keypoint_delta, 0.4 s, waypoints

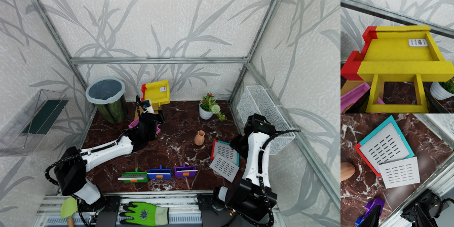R 338 679 308, 5 99 9, 59 5 -80, 45. L -84 587 517, 6 14 99, 96 -27 -2, 64. Camera 893, 0 77 64, 100 0 0

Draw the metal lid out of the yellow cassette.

R500500501506500499501500506 L499543478439542508467524477
